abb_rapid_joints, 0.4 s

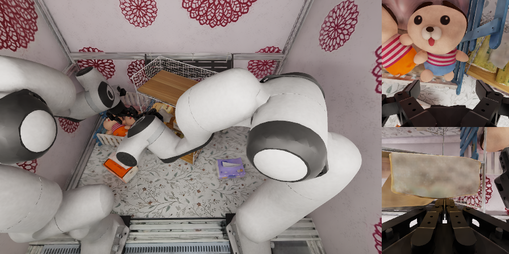R joints 26 4 36 -132 -95 117 -93, 438 114 311, 95 -9 -30, 9 100 -2, 2. L joints 16 -8 -18 -144 -24 140 -28, 473 264 208, 11 -22 -97, 0 -97 22, 85. Camera -140 -48 878, 65 -2 -76, -2 -100 1
T_ROB_R: MoveAbsJ [25.8,3.9,35.7,-132.1,-95.3,117.2,-93.4], vmax, fine, tool0;
T_ROB_R: g_MoveTo 1.6;
T_ROB_L: MoveAbsJ [16.3,-8.4,-17.6,-144.1,-24.3,139.9,-28.2], vmax, fine, tool0;
T_ROB_L: g_MoveTo 85.0;

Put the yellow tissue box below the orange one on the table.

T_ROB_R: MoveAbsJ [26.4,0.9,36.3,-133.1,-91.9,118.2,-94.7], vmax, fine, tool0;
T_ROB_R: g_MoveTo 0.4;
T_ROB_L: g_MoveTo 84.9;
